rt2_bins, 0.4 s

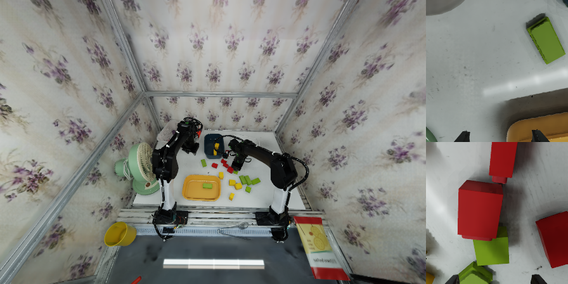R 308 -114 70, 3 0 -100, 89 -46 3, 48. L 363 206 154, 0 0 -100, -28 -96 0, 42. Camera -148 66 854, 66 -1 -75, 1 -100 2

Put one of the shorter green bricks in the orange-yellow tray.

0 128 127 128 128 128 128 115 128 128 128 128 128 128 133
